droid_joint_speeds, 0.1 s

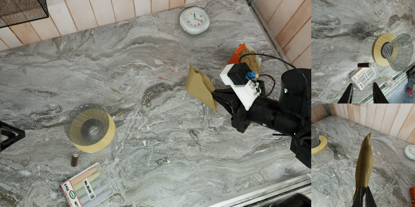R joints 7 59 49 -23 -23 -14, 318 -199 237, 71 49 -50, 57 -82 0, 5. L joints 9 107 108 -86 32 19, 370 266 218, 15 -51 -85, -24 -85 47, 31. Camera 150 2 756, 34 -11 -93, -30 -95 0

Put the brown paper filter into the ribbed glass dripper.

[0.60, 0.17, 0.33, -0.15, 0.48, 0.28, 0.99, 0.00, 0.00, 0.00, 0.00, 0.00, 0.00, 0.65]
